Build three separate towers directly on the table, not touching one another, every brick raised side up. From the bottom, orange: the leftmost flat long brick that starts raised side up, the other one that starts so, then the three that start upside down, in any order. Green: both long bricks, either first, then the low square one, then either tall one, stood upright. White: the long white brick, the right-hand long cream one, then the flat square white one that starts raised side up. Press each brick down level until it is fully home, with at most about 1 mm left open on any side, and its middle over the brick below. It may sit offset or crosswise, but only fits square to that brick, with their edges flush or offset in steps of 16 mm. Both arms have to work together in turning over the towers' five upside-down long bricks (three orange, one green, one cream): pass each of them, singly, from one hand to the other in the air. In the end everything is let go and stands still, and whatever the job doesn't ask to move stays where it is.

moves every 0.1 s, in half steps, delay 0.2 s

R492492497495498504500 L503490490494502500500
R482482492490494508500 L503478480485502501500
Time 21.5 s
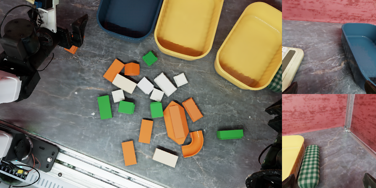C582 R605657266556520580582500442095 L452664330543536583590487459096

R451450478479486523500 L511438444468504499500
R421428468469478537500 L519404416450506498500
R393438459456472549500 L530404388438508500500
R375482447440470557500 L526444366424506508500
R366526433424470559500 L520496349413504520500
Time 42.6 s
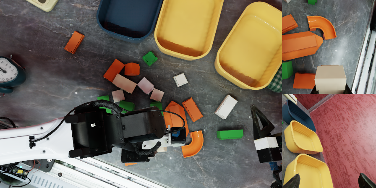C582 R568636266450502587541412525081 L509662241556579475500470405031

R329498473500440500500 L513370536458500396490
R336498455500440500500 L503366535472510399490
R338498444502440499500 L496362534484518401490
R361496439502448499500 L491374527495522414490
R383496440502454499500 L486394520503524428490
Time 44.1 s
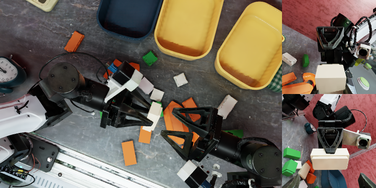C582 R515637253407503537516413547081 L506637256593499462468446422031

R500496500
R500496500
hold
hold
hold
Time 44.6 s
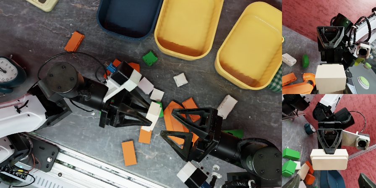C582 R515636253407502537516413546081 L506637256592499461467447422031

hold
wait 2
R497500503
R495500504503498501500
R477500513
R460502519
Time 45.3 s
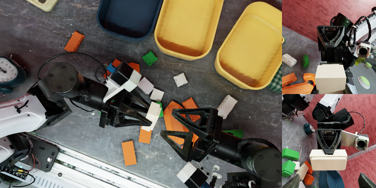C582 R515636253407502537516412545081 L506637256592499461466448421031

R451502523
R456502525498504501500
R474504521498506501500
R488506513496506501500
R498508511496506500500
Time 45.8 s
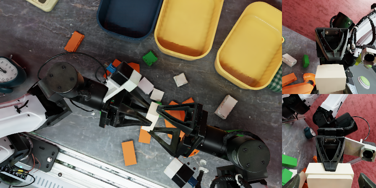C582 R507635255405501533514411544081 L506637256592499461466448421031

R499506509
R498506507
R498506505
R498506505
R500506504
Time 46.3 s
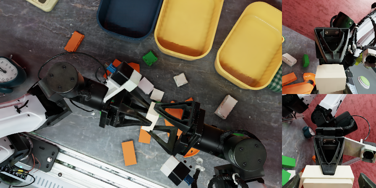C582 R506635256406501534515412544081 L506637256592499461467448422031

R500506504
R501504502
hold
hold
hold
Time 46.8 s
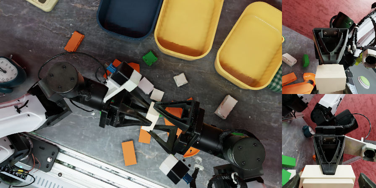C582 R506636257406501535516412545081 L506637256592499461467448422031

hold
hold
R500500500500498500460
R500500500500498500460
R500500500500498500460
R499500498500498500460
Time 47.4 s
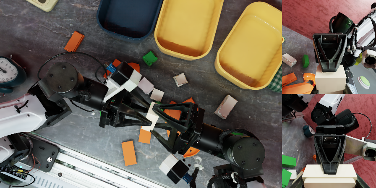C582 R506636257406502535516412545064 L506637256592499461467448422031

R500500500500500500460 L500500500499500498517
R500500500500500500460 L500500500499500498517
L500500500499500498516
hold
hold
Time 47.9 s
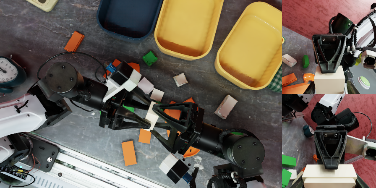C582 R506636257406502535515412546063 L506636256592498462466448421047

L500506500
L500508500
L499506498
L490506502
L480506503499502503500
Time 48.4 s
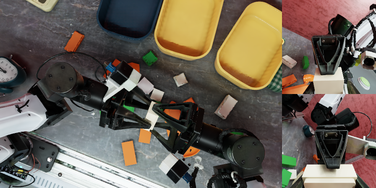C582 R506636257406502535515412546063 L506636256592498461466449421047

R512504498496502500490 L477514536492490512500
R522510496489506500490 L477522564484480521500
R549532501463524493490 L501544604475458542500
R574550502440538489490 L524564636466438558500
R591570504418554480490 L524582649466428575531
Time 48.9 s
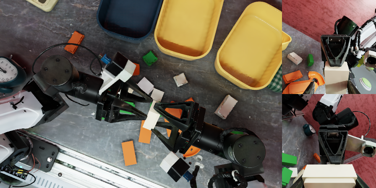C582 R508637257407504537516414548063 L504638262595501468474444422047

R598598510400564474490 L507604647468424585531
R600614511389566467490 L469626632469426599517
R604614510389568461490 L436636612470428608500
R608612502391564454490 L395626585477436615500
R610610492393562449490 L367612566481442620500
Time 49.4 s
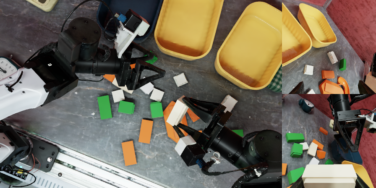C582 R524642261426533558529437572063 L509646289593536505530432433078

R612608485393556444490 L335588539484452626500
R614604478394552442490 L313568520484460628500
R616592473397546438490 L320542500486472615500
R617584471399542436490 L337524487488482599500
R608576468409534440490 L384516482489490568500
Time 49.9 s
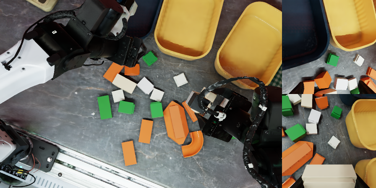C582 R542656268464583543544474586063 L492657303549583526583465456078

R600572464417528446490 L425510483492496541500
R575560465443518464490 L453508488492500524500
R551548472466512477490 L469506492496500517500
R530530472481508488490 L474504495496500512500
R517520478488506496490 L479502495496500512500
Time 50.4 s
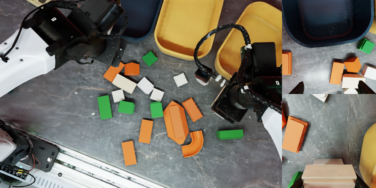C582 R558670271497600505554497584063 L478659302521594525592489462078

R510516477489504498490 L479502495495500510500
R508516476489504498490 L479502495497500510500
R506516476489502500490 L483502496497500510500
R504516477489502500490 L488500496498500507500
R504516477489502500490 L493500498
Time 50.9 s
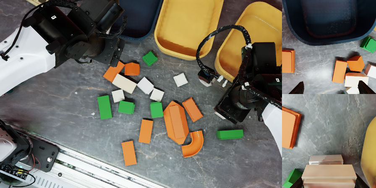C582 R560671271501600503555497583063 L477659302518595524592492462078

R504516477489502500490
R504514477489502500490
R504510481491502499490
R502504489494502500490
R500502494
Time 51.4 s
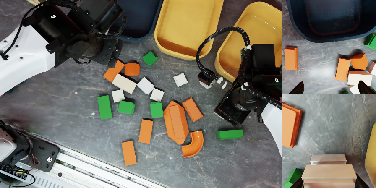C582 R560673269501600501555499583063 L475659302516596523592494462078

hold
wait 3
R502500499
R506500500
R508502499
R510504498
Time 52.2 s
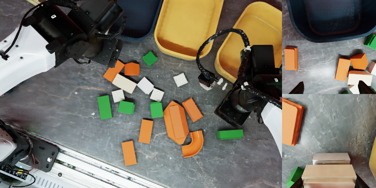C582 R561673268501600498556501583063 L475659302516596523592494462078

R506508500
R503510501
R500510504
R498510507
R500506511504496500490
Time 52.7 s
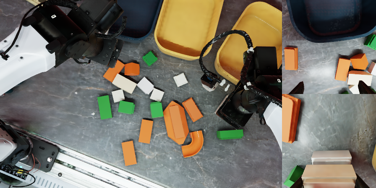C582 R562674267501600496558502582063 L475659302516596523592494462078

R498504511504496500490
R498502511504496500490
R498500511504496500490
R500500511504496500490
R498498511506496500490
R499498509504496500490
R498498507
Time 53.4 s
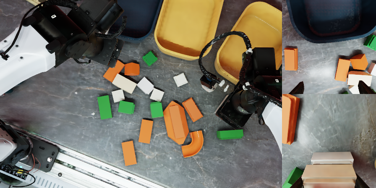C582 R562676267501600496558503582063 L475659302516596524592494462078

hold
hold
hold
hold
hold
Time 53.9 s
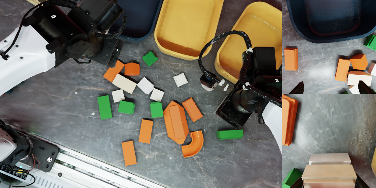C582 R562676268501600498556501583063 L475659302516596524592494462078

hold
R501498502
hold
R500500500
R500504500
R500508500
R500510500
R499512498
R500516496
R499520492
R500526489494500500490
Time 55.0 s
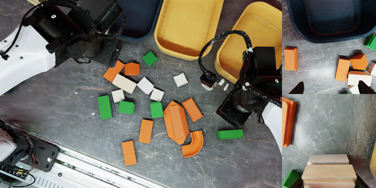C582 R562676268501600499556501583063 L475659302516596524592494462078

R499528487
R499528487494500500490
R499528487
R499528487496500501490
R501528487
R501528485499500503490
R499528487496500501490
R499528487492500501490
R500530489487500499490
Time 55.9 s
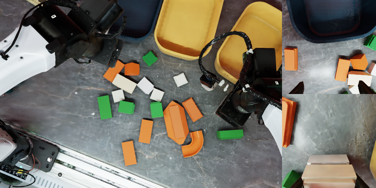C582 R562676268501600500556499583063 L475659302516596524592494462078

R498528490484500497490
R499524492489500498490
R503518492493502498490
R504514494497502499490
R502510495500502500490
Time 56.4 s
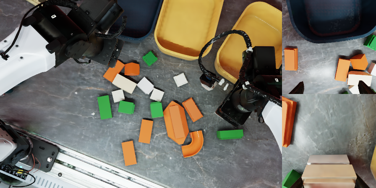C582 R562676268501600498556501583063 L475659302516596524592494462078

R502510495
R502510495
R500510496
R500510496
R500510496
R500510496
R500510496
R500510496
R500510496
R500510496
R500510496
R500510496
R500510496
R500498496
R499486498
R500474500
R500462500
R501464502
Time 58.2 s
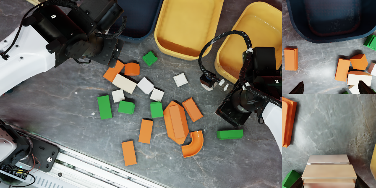C582 R562676268501600499556501583063 L475659302516596524592494462078

R499470503
R497478499
R495480498
R489482500
R484484497
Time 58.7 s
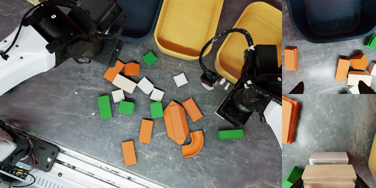C582 R562674268501600497556502583063 L475659302516596524592494462078

R487486499
R493488498
R501490497
R504492499
R504492499
